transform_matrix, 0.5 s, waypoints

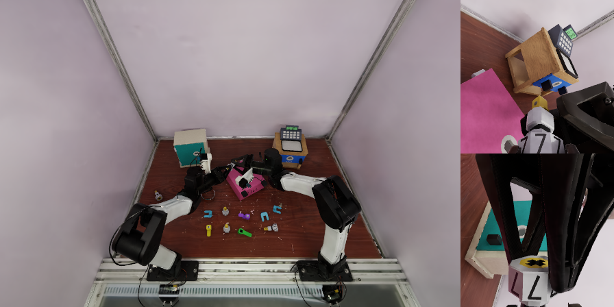R 399 53 188, 31 94 -14, 12 11 99, 31. L 374 85 185, 67 -73 -15, -34 -48 81, 29. Camera -112 59 873, 64 1 -77, 0 -100 -2
right matrix: -0.943 0.120 0.310 0.399 0.323 0.106 0.941 0.053 0.080 0.987 -0.139 0.188; gripper: 0.031
left matrix: 0.659 -0.338 0.672 0.374 0.494 -0.480 -0.725 0.085 0.567 0.810 -0.149 0.185; gripper: 0.029

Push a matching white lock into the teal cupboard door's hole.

right matrix: -0.944 0.103 0.312 0.384 0.322 0.096 0.942 0.011 0.067 0.990 -0.124 0.205; gripper: 0.032
left matrix: 0.259 -0.099 0.961 0.410 0.684 -0.683 -0.255 0.194 0.681 0.724 -0.109 0.145; gripper: 0.000
